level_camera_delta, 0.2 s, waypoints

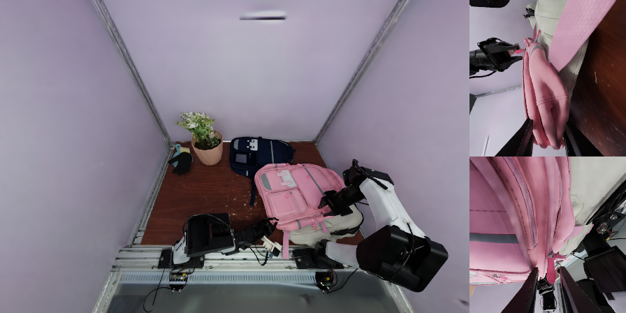R 395 643 216, -28 95 -11, 28 -3 -96, 29. L 182 708 193, 86 13 50, -22 97 12, 33. Camera 790, -1 77 64, 100 1 0

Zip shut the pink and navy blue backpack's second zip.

R500500500500500501501 L499506500499499503467
